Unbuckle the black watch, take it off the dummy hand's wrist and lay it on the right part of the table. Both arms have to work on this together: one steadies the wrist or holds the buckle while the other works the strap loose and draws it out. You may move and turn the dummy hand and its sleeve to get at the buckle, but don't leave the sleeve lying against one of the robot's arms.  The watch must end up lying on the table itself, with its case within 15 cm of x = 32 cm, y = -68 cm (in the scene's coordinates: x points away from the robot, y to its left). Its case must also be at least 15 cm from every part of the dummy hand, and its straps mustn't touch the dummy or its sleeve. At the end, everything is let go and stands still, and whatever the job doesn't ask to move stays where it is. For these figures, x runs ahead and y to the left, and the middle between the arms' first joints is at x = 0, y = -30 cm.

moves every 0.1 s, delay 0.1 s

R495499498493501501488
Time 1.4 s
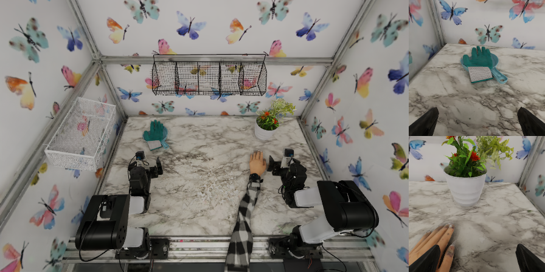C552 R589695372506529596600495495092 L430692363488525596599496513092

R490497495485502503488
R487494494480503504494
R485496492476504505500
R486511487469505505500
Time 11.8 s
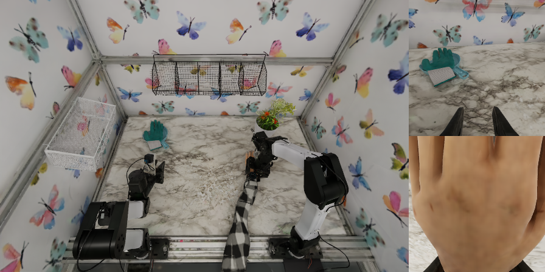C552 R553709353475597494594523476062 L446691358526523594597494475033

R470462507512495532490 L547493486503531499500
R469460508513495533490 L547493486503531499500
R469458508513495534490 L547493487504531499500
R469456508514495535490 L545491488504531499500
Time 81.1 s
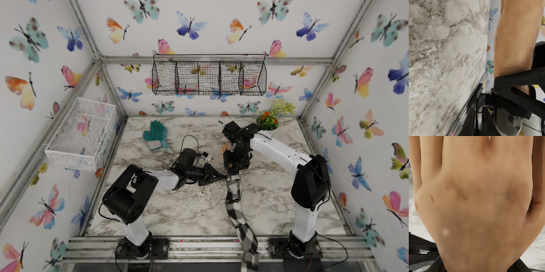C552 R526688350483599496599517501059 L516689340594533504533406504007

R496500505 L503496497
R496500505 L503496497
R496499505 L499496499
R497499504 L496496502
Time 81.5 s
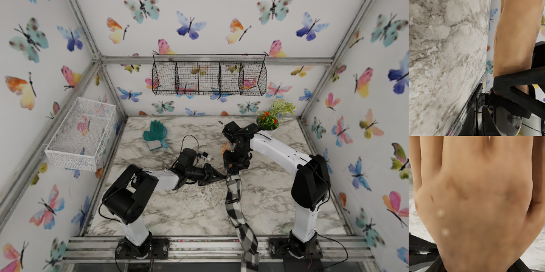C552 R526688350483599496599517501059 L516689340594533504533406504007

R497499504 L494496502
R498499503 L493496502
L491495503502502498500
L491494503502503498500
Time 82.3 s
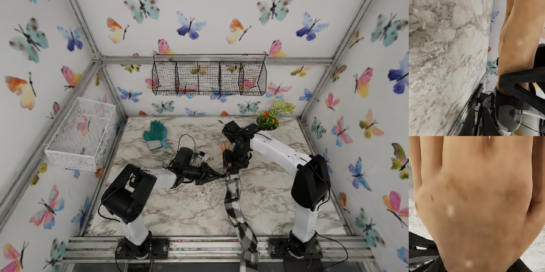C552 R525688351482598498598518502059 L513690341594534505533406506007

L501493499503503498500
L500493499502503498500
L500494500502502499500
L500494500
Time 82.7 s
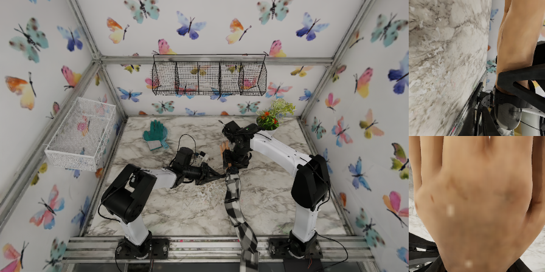C552 R525688351482598498598518502059 L513690341594533503533406505007

L500496500
L500496500
L500497501
L500498501
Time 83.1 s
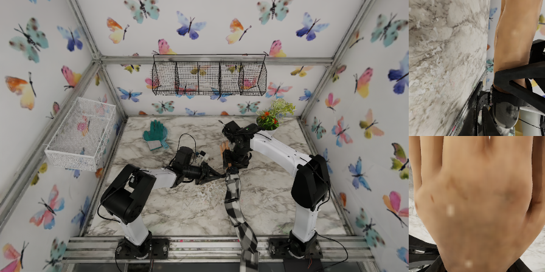C552 R525688351482598498598518502059 L513689341595533503532405504007

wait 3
L497499501
L494500502
L492500502
L491502501
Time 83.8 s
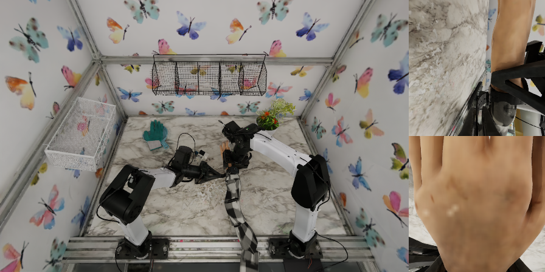C552 R525688351482598498598518501059 L512688342595532504532405503007

L494503499
L493503498
L493503498
L493503498
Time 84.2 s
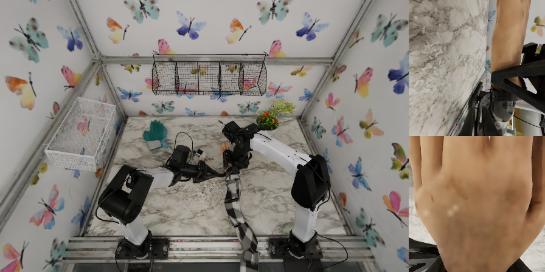C552 R525688351482598498598518501059 L509688343595532504532405503007

L496504497
L498504496
L499504496
L499504496
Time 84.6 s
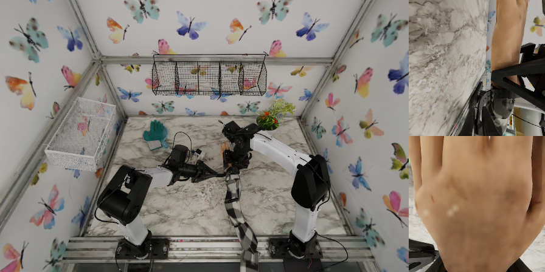C552 R525688351482598497598518501059 L508688343595532504532405502007

L500504497
L499504497
L499504497
L500503498
L500503498
L500503498
L500503498
L500503498
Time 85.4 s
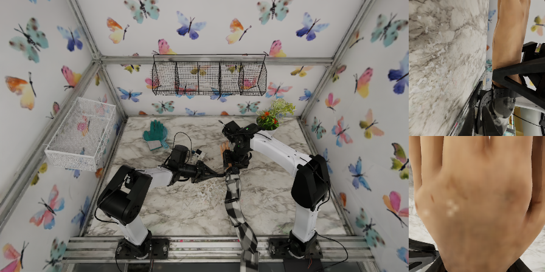C552 R525688351482598498598518502059 L508688342595532503532405503007

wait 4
L498501501
L496501501
L494502500
L492503500
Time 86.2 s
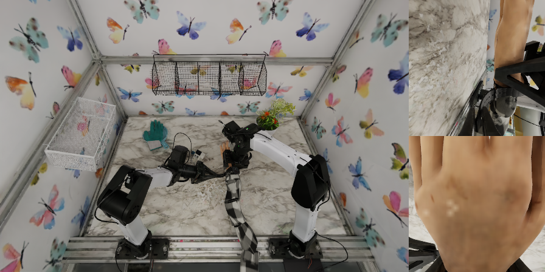C552 R525688351482598498598518502059 L508689342595532503532405503007

L493502501500500500492
L496501500500500500492
L498500500
hold
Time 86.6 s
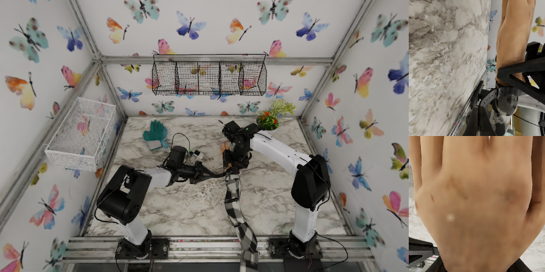C552 R525688351482598497598518502059 L506689342595532503532405504001

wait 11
L502497499
L504493498
L506490498
L507488499
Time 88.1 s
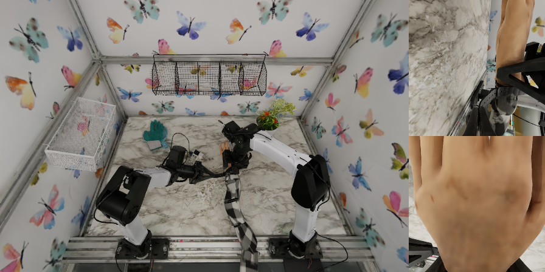C552 R525688350481598497598519502059 L506689342595532504532405504001

L509489501
L512489501
L514489502
L515488502
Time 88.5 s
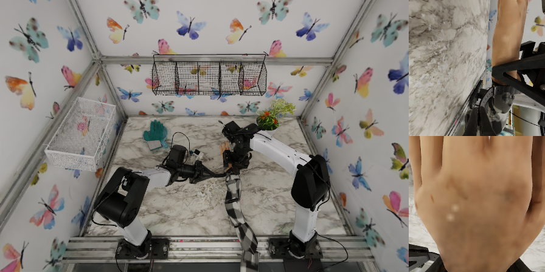C552 R525688350483598497598517502059 L507687341594533503533406504001

R498500501 L518489506
R497500500 L520491507
R497499500 L519494509502497499499
R497500500 L516498511502497499499
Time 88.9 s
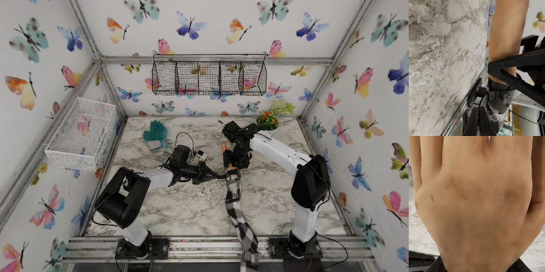C552 R526688351483599498599517502059 L510686339594533500533406504001

R497500500 L514501512502496499499
R498500500 L514503513501496499499
L516505512502496499499
L518507512502496499499
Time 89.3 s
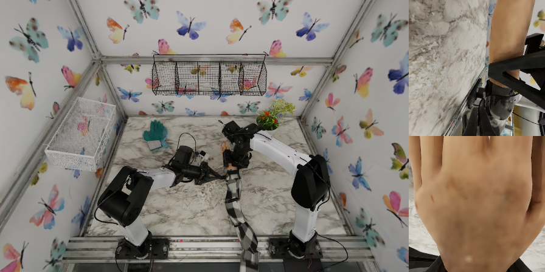C552 R525688351483599498598517502059 L512687339595533500533406504001

L519508512502496499499
L519508512501496499499
L518507512501495499499
L518506513501495500499
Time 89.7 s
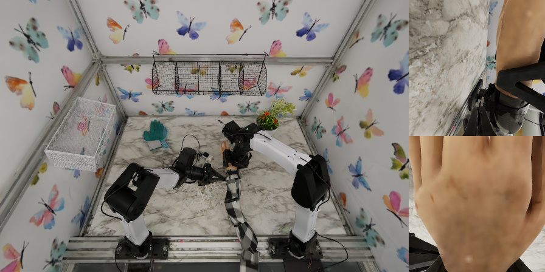C552 R525688351482598498598518502059 L516690339595532499532405503001

L514504513501495500499
L514504513501495500499
L514504512501495500499
L514505512501495500499
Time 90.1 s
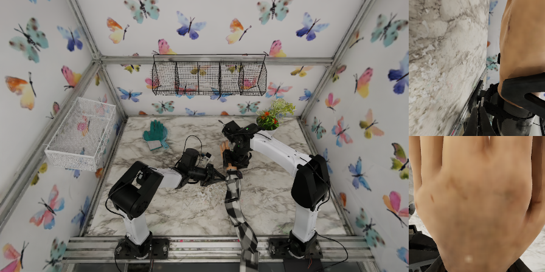C552 R525688351482598498598518502059 L519691340595532499532405502001

L515505512501494500499
L515505512500494500499
L515505512500495500499
L512504512500495500499
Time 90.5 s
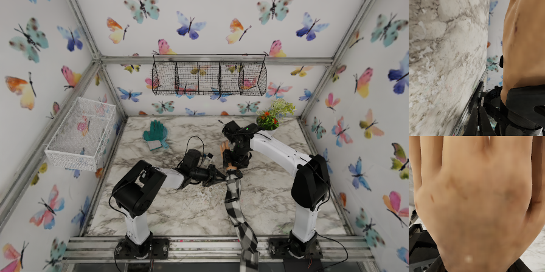C552 R525688351482598498598518502059 L521693340595532500532405502001

L509503512500495501499
L508503511500495501499
L508503511500495501499
L508503511500495501499
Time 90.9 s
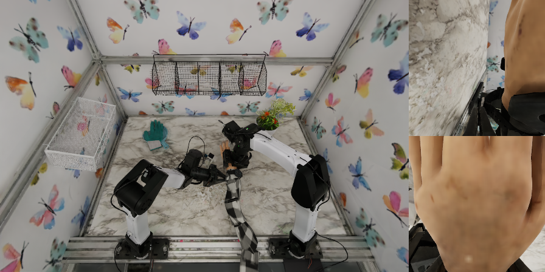C552 R525688351482598498598518502059 L522693340595532500532405502001

L506502509500495500499
L503500507500496500499
L501499505
L501498503
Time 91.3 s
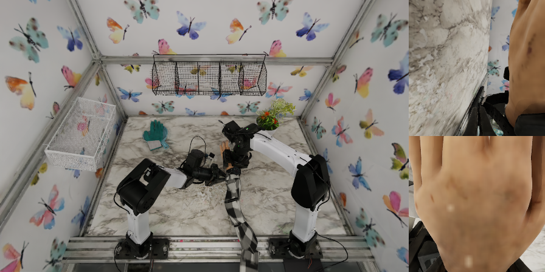C552 R525688351482598498598518502059 L523694342594533503533406504001

L501498501
hold
L500498499
hold
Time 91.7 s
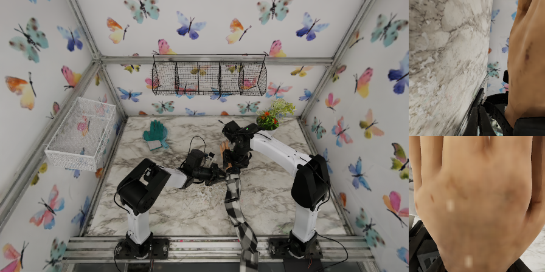C552 R525688351482598498598518502059 L524694343594533505533406504001

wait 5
L503501499
L505503499
L505507499500501499515
L504510499500501500515
L500513499499500499528
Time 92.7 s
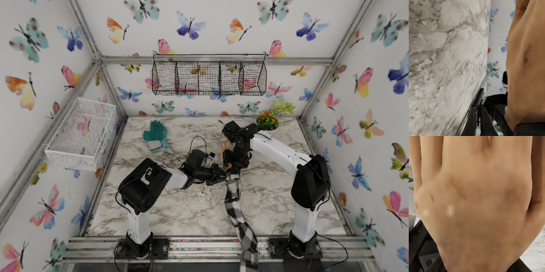C552 R525688351482598498598518502059 L525695343595532504532405503009

L497512499500500498517
L484508498500500495509
L474506497499500494500
L474503497498500494500
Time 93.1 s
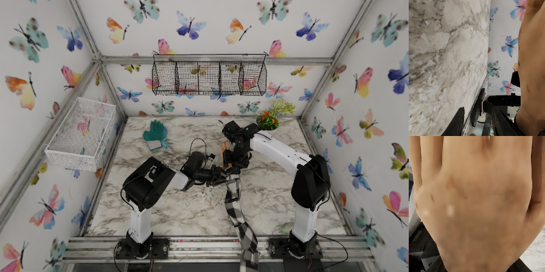C552 R525688351482598498598518502059 L524697342595529504529404502031

L477497498498501494500
L482493495499502495500
L482494494498502496500
L483494494498501496500
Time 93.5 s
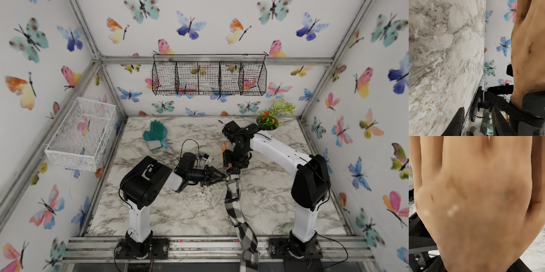C552 R525688351482598498598518502059 L517697343597524505524403502031

L485491495499501496500
L487490495500501496500
L488489495500501497500
L488489495500501497500
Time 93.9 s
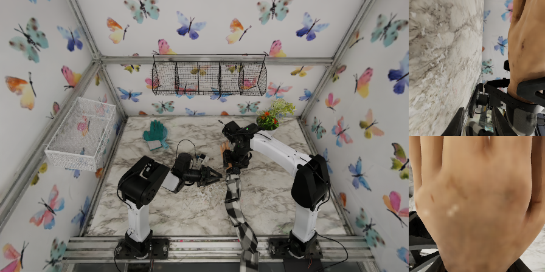C552 R525688351482598498598518502059 L514696343598521504521402503031

L488490495499501497500
L490493496
L492495495
L495496495
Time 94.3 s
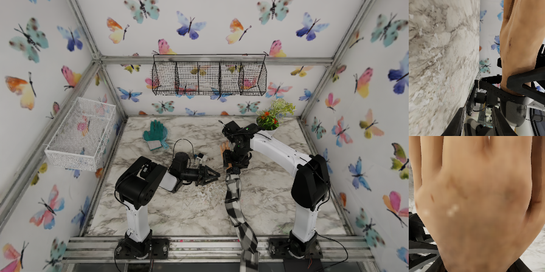C552 R525688351482598498598518502059 L511694343598519504519402502031

L495497495
L495497496
L495497496
L496497497
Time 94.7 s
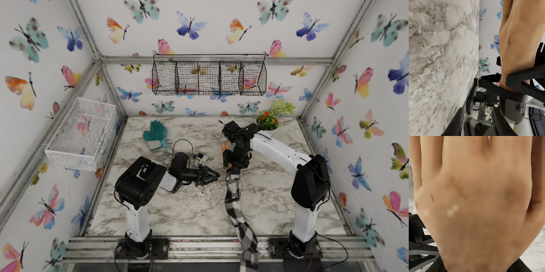C552 R525688351482598498598518502059 L511694342598519503518402503031

L498499499
hold
hold
hold
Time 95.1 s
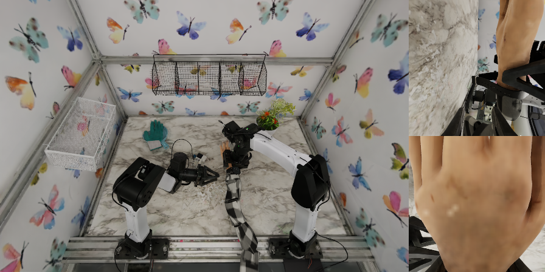C552 R525688351482598498598518502059 L510693342598518503518402503031

hold
L508501499500499501469
L516500499500499502469
L524500500500499502487
L528499502
